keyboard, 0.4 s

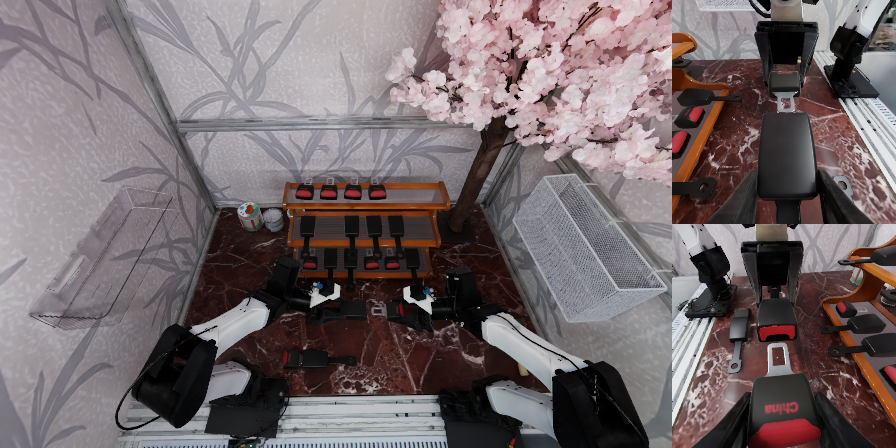R 160 763 314, -92 38 12, 13 0 99, 51. L 4 761 321, 93 35 -5, -5 -1 -100, 46. Camera 905, -1 77 63, 100 1 0

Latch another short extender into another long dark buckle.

R> f1 x42 L> x46
